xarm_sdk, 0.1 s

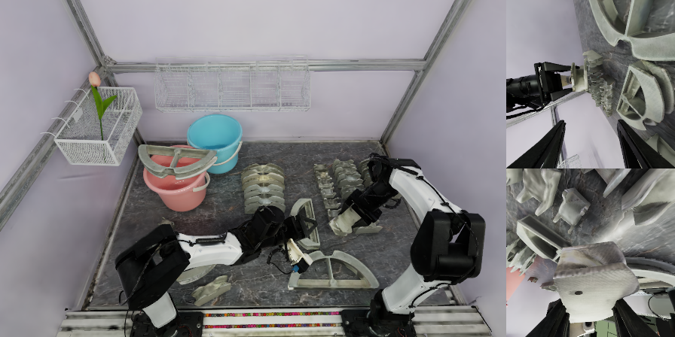R 275 -250 122, -10 44 -90, -74 -64 -23, 50. L 236 -110 143, 36 -85 -38, 10 44 -89, 66. Camera -122 62 864, 64 -1 -77, -1 -100 0
right.set_servo_cartesian([274.9, -250.1, 122.1, -165.6, 22.5, -43.6])
right.set_gripper_position(467)
left.set_servo_cartesian([236.1, -110.3, 142.8, -112.9, 13.8, -163.0])
left.set_gripper_position(614)

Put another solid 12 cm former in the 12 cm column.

right.set_servo_cartesian([271.0, -218.3, 133.6, -163.0, 26.4, -47.6])
right.set_gripper_position(89)
left.set_servo_cartesian([236.3, -110.1, 142.7, -112.9, 13.9, -163.0])
left.set_gripper_position(619)
